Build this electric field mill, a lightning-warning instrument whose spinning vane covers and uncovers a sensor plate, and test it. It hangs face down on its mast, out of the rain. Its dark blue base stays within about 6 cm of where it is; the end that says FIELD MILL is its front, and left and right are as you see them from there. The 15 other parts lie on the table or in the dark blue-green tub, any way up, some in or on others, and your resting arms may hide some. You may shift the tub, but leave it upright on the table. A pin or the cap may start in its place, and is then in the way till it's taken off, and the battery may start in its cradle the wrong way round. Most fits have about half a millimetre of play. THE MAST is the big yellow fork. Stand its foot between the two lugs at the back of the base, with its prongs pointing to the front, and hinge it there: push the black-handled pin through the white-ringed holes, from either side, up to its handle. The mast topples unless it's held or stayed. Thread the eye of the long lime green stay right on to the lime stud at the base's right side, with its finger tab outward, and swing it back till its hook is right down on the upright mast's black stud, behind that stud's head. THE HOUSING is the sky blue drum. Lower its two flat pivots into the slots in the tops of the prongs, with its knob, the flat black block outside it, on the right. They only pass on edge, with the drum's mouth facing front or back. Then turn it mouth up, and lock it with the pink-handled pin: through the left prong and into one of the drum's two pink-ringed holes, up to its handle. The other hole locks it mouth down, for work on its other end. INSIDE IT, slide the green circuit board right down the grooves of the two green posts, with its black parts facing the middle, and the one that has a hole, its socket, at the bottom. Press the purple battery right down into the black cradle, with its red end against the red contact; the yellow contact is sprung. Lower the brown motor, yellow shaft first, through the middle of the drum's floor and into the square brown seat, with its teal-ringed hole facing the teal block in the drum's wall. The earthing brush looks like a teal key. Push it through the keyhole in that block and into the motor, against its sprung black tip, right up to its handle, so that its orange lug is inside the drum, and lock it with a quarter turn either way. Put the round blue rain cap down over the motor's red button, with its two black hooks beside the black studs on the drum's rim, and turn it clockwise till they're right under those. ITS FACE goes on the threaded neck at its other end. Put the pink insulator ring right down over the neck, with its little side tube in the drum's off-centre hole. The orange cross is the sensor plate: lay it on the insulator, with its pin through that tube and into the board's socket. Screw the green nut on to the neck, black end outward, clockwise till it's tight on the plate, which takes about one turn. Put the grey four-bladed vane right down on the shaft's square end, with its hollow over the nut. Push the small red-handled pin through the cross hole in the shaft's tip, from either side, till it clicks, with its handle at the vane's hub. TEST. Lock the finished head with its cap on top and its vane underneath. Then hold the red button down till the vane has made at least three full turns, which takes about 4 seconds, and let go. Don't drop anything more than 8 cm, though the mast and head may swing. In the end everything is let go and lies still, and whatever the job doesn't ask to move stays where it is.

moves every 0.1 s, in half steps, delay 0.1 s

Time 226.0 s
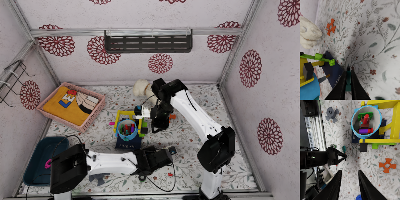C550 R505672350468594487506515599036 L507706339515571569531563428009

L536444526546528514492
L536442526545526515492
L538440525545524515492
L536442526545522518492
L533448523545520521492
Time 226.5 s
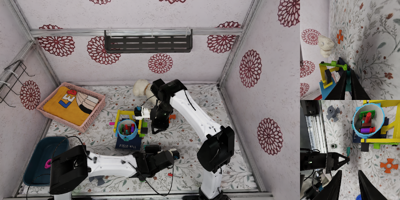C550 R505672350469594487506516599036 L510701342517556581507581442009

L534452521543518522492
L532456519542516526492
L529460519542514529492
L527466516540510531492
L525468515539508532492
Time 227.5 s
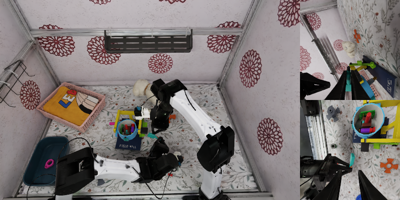C550 R505672350469594487506516599036 L513690347513527595462590479009

L511480503526498525492
L511480500526496525492
L510484499522496520492
L509488497519496517492
L509494497511498509492
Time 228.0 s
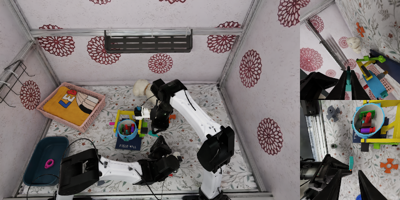C550 R505672350469594487506516599036 L513687347507516598445583490009

L509496497507498502492
L510500499504500496492
L513500499504500493492
L513502499503500492492
L513502499503500492492
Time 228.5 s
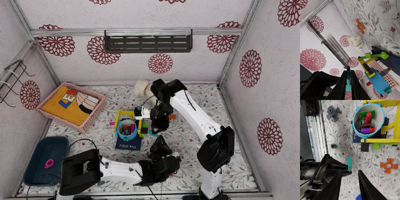C550 R505672350469594487506516599036 L513686347505514599442581492009

L513500499503502492492
L510496499503502492492
L508492500502500493492
L503496500
hold
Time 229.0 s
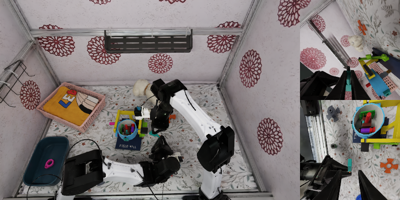C550 R505672350469594487506516599036 L514687347506513599444583493009

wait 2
R496512498500502503500
R493524496
R493528493
R492526494500502503500
R490520496
R492518494
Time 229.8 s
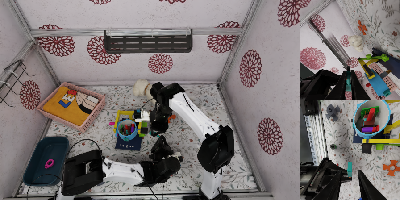C550 R504677349468594486506517598036 L514686347506513599444583493009

R492516494
R493516496
R494512494
R497512494
R497510494
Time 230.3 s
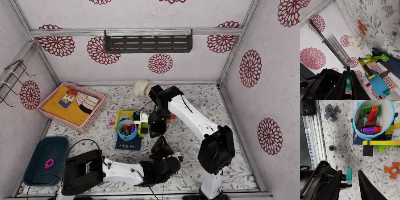C550 R503680349468594486506517598036 L514686347506513599444583493009

R497506494
R499504493
R502502493501500501484
R502502493500500500484
R503500492500500500491
